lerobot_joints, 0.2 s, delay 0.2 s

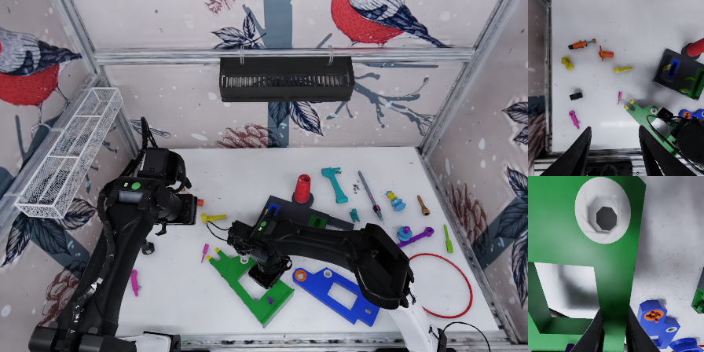R joints 61 126 100 -67 2 10, 204 52 44, -2 -5 -100, 77 -63 2, 24. L joints -6 74 81 -71 -2 -5, 289 277 247, 42 0 -91, 0 -100 0, 60. Camera -126 71 876, 65 0 -76, -1 -100 0
{"right_j1.pos": 60.9, "right_j2.pos": 126.2, "right_j3.pos": 100.4, "right_j4.pos": -66.7, "right_j5.pos": 1.6, "right_j6.pos": 10.0, "right_grip.pos": 25, "left_j1.pos": -6.1, "left_j2.pos": 74.3, "left_j3.pos": 80.7, "left_j4.pos": -71.0, "left_j5.pos": -1.9, "left_j6.pos": -5.4, "left_grip.pos": 64}

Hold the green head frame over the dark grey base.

{"right_j1.pos": 60.8, "right_j2.pos": 122.9, "right_j3.pos": 100.2, "right_j4.pos": -70.1, "right_j5.pos": 0.0, "right_j6.pos": 9.8, "right_grip.pos": 0, "left_j1.pos": -6.1, "left_j2.pos": 74.3, "left_j3.pos": 80.7, "left_j4.pos": -71.0, "left_j5.pos": -1.9, "left_j6.pos": -5.4, "left_grip.pos": 65}
